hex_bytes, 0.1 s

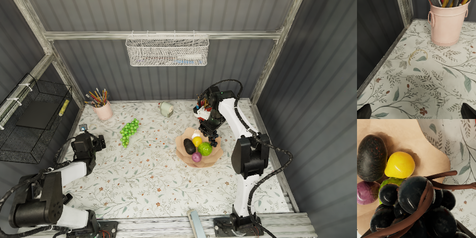R 150 727 524, -8 99 9, 69 -1 73, 73. L -463 772 502, -40 44 80, 91 14 38, 97. Camera 878, -1 77 63, 100 1 0

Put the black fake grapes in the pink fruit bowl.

8218028A0800800800498800800800800800800000
